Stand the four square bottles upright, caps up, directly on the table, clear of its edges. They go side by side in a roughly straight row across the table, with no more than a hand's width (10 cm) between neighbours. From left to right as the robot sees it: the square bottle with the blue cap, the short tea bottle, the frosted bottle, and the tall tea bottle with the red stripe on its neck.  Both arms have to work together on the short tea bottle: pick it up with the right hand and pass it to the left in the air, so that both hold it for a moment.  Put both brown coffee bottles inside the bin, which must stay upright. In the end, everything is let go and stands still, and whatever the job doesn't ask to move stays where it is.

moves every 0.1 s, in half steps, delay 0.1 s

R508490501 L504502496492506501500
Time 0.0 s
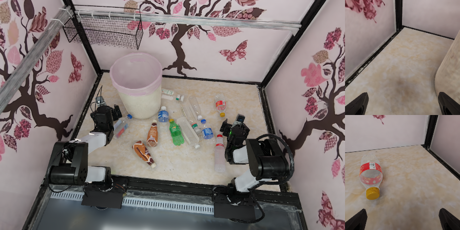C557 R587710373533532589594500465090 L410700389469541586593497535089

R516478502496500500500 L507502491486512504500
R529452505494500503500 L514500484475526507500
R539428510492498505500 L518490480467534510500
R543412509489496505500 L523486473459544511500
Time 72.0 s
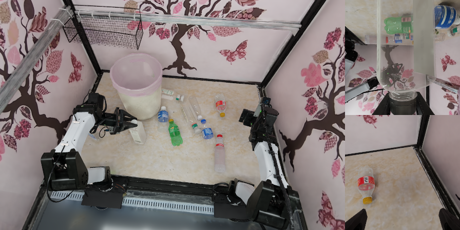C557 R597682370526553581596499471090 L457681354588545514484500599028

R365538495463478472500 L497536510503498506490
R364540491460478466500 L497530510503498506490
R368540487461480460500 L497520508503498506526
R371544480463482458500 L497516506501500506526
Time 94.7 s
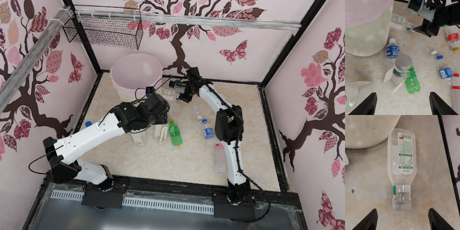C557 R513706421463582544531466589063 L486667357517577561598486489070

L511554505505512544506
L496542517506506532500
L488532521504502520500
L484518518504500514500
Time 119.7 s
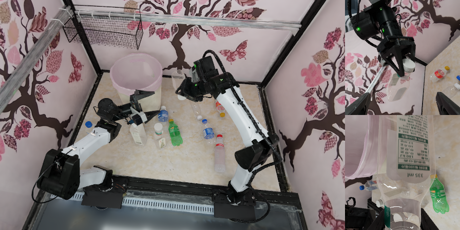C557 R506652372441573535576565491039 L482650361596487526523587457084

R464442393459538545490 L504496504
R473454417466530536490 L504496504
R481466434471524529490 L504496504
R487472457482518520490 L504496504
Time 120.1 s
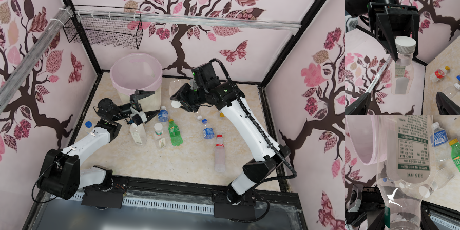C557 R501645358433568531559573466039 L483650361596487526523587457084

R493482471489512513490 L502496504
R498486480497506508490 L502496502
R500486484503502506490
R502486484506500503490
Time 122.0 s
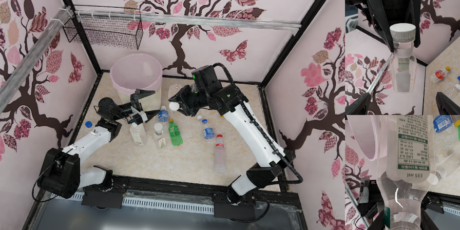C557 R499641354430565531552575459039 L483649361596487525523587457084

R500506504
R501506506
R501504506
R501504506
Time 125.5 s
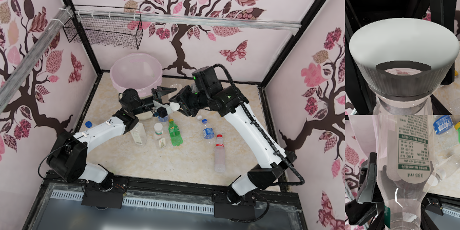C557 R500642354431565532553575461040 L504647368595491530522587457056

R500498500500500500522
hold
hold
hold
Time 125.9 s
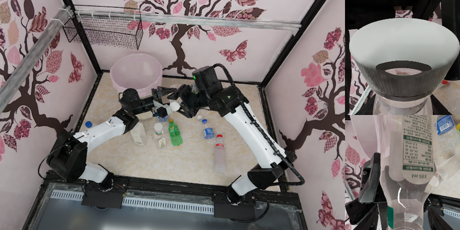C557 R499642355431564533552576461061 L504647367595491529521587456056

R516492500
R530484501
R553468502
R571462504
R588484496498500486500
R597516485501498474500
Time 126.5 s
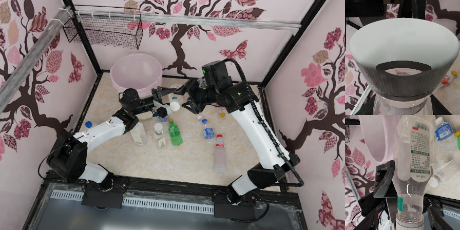C557 R509634357431562537551578464061 L504647367595491529521587456056

R605568470505498455507 L475500491496498498490
R618594461512500442507 L450502481488496499490
R622610456519502436513 L403510462476490501490
R619610467523502433509 L367522446464486502490
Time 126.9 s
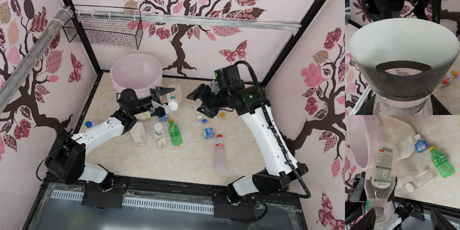C557 R524645352447574540568566468072 L498645366594491532524586454056

R603596483523502439513 L344540439452482501490
R586580498522502447509 L340556439444480500490
R565554507520504460505 L340580453434474499490
R549538509515504470500 L343598463427470496490
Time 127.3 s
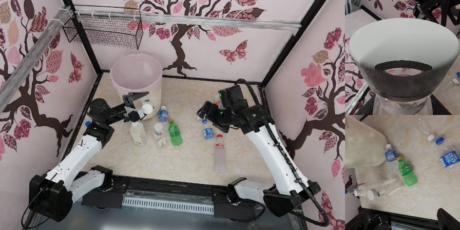C557 R537659347467582546584548474085 L470643357587493548535578448056

R531518511510504481500 L354618490422466489490
R521510510507504489500 L360632512420464483490
R515508508503504494500 L384660521417468477490
R513510505500504496500 L400676519418472473490
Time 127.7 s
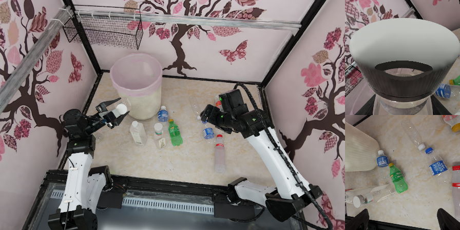C557 R540660348472582551587544477085 L443654360570505571555560441056

R512510501 L426696504420478467490
R510510501498504496500 L443704492422482464490
R510510501498504496500 L459696476430484468490
R510510501498506496500 L474680467438486469490
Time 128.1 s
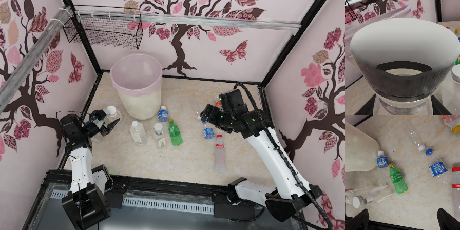C557 R540660348472581551587544477085 L430683363561524576572523435056

R510510501498506498500 L490646463453492477490
R510510501498506498500 L500618466466496482490
R510510501498506498500 L507578473481500490490
R510512499498506498500 L510556479491502495490
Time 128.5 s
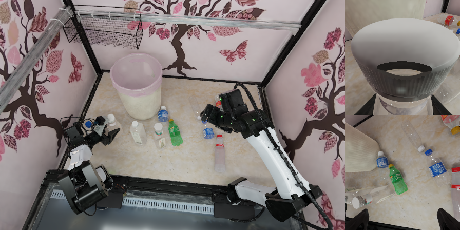C557 R540660349472581551587544477085 L427702360560534573577500436056

R512512501498506498500 L510532483
R512512499496506498500 L508524485
R510510499498506498500 L508520485
R510510499 L510522483
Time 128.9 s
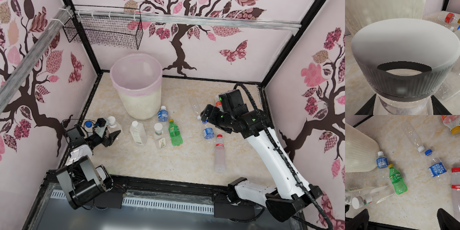C557 R540661349473581551587544477085 L427703360560533573577501436056

R510510499 L512522483496502496490
R510510499496504498500 L512522481496502496490
R510510499496504498500 L512522481494502497490
R510510499496504498500 L512522481493502495490
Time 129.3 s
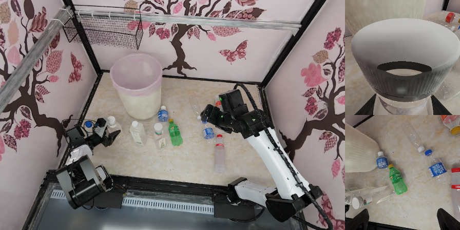C557 R540660349473581551587544477085 L426703361560533573577502436056

R508510499 L512522481493502495490
R508510499 L512522481493502495490
R508510499 L512522481493502495490
R508510499 L512522481493502495490
R508510497 L512522481493502495490
R506510497 L512518483494502497490
R504510496 L509512487
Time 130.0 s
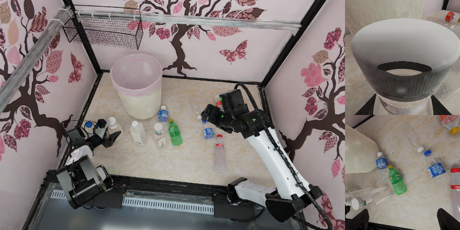C557 R540661349473581552587544476085 L427705359560534573577500436056

R504510496 L507504491
R504510496 L505502493
R504508498 L504502496
R504508498 L504502496
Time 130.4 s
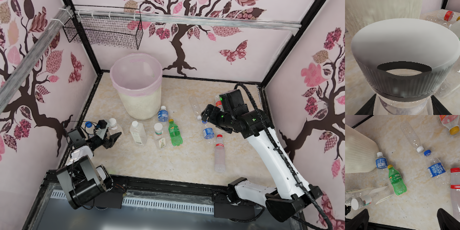C557 R540661349473582551587543476085 L427705359560534572577500436056

R504508498 L504502496
R502508496 L504502496
R502508496 L504502496
R502508496 L504502496
R502508496 L504502496
R502508496 L504500498
R502508496
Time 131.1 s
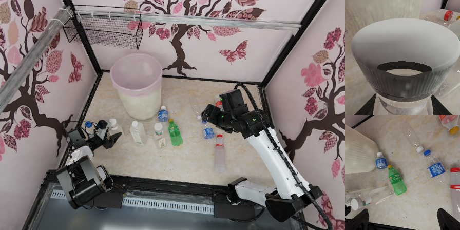C557 R541661349473582551587543476085 L428706358560535572577499436056

R502506498
R502504498
R502502498
R502502498
L502516498
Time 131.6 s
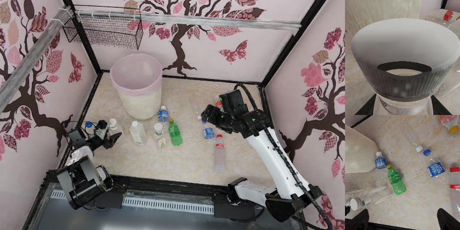C557 R541661349474582551587543476085 L428706358560535572577500436056

L502530498
L502540500502502498490
R502502498 L498538504506502501490
R502502498 L495522509511502505490
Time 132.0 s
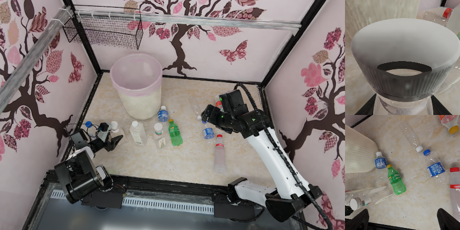C557 R541661349474582551587543476085 L429713357562536570576494436056

L495508511513502507490
L493506507509498505526
L492506505505498506526
L494506505500498504523
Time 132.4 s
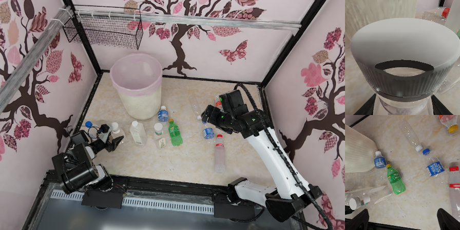C557 R541662348474582550587543475085 L429714357562533571576498434080

L493502507
L493502507
L493502507
L493502507
L489488507
L487476510
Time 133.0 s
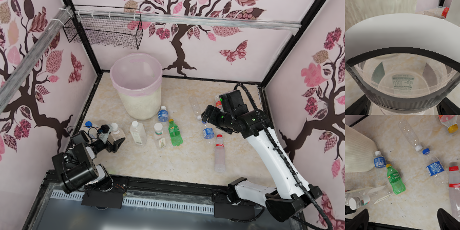C557 R541662348474582550587543475085 L429713357562533571576498435081

L487458508
L487446508
L492444499
L495444492
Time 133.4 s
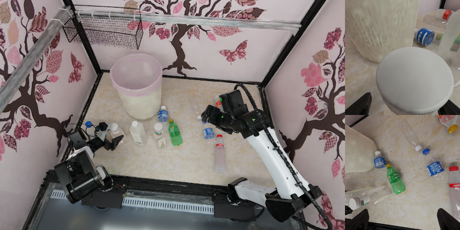C557 R541662348474582550587543475085 L427706358561533572576502435081

L497430488494498497500
L496412486494500497500
L498394486492500497500
L502386482489500495500
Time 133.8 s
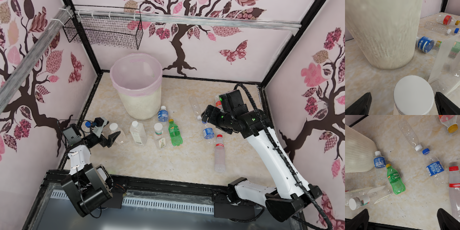C557 R541662348474583550587543475085 L425692358559533574577505436081

L512384479480498498500
L518388478474496501500
L525404485462492506500
L531424490455488509500
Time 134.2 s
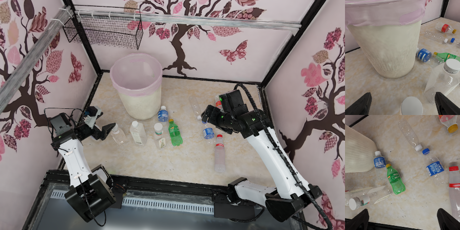C557 R541662348474583550587543475085 L427671357558538572577505436081

L530452499449480512500
L523470506447472514500
L518486514449464516500
L513494525452460519500
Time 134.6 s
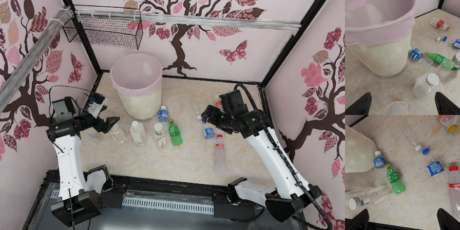C557 R541662348474583550587543475085 L436662357553556563577498437081

L513496529458454521500
L510494531464452522500
L497496527476456519500
L491494523484458518500
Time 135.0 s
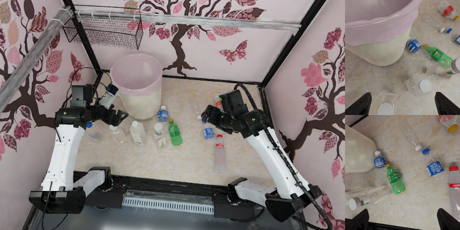C557 R541662348474583550587543475085 L443663361541574554584493446081

L490490521490464515500
L496486521494470515500
L498486520497474510500
L496486519497476510500
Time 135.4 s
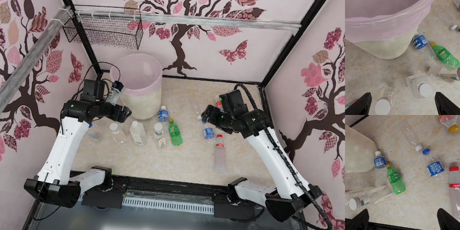C557 R541662348474582550587543475085 L445663362530580552590495456081

L498486516499478510500
L500482518499480510500
L498484514503484508500
L494482515503484506500
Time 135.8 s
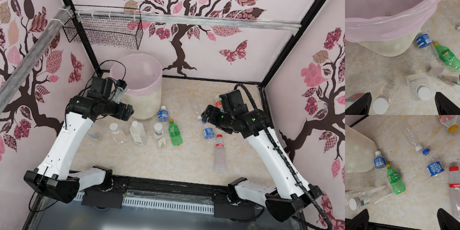C557 R541662348474582550587543475085 L446664364524583551592497462081

L493484513505486506500
L495482513505490506500
L495482511506492503500
L493482511506492503500
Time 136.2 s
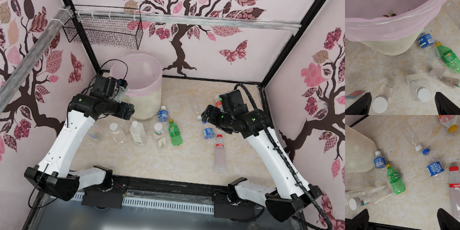C557 R541662348474582550587543475085 L446664364521584550594498465081

L493482511506494503500
L493482511506494503500
L495482511508496503500
L495480511508496503500
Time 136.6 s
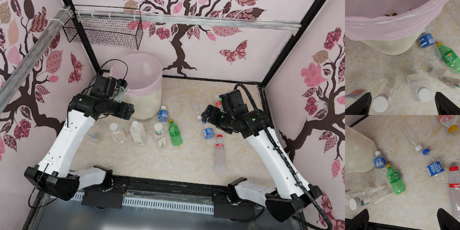C557 R541662348474582550587543475085 L446664364520584551594499466081

L495482511508496501500
L495482511508496501500
L495482511508496501500
L495482511508496501500
L495482511508496501500
L497482510508496501500
L497482510506496501500
L499486508506498501500
L501490506
L500496504
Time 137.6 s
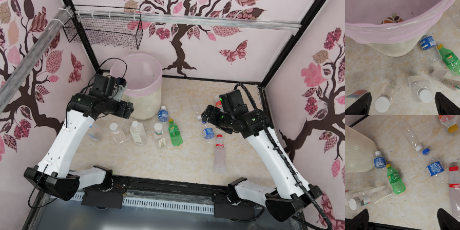C557 R541662348474582550587543475085 L445662365519583553594500467081

L500496504
L502496504
L502496504
L502496504
L502496504
L502496504
L500496504
L500496504
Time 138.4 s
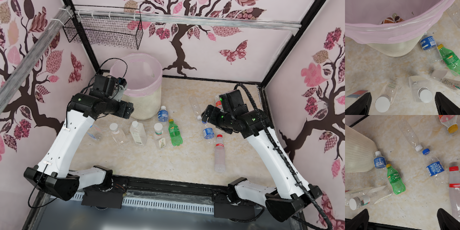C557 R541662348474582550587543475085 L446662365519583553594500466081

L500496504
L500496504
L500496504
L500496504
L500496504
L500496504
L500498504
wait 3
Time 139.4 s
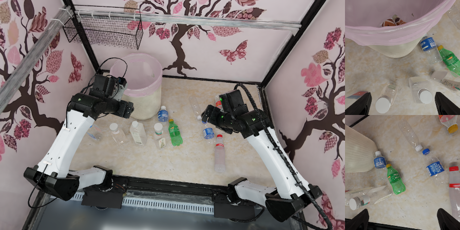C557 R541662348474582550587543475085 L446662365519582554594500467081

hold
hold
hold
hold
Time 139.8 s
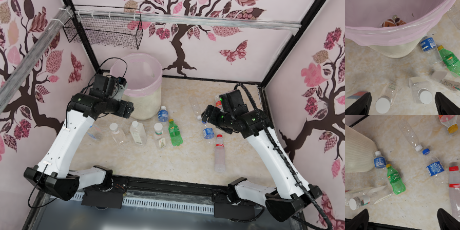C557 R541662348474582550587543475085 L446662365519582554594500467081

done
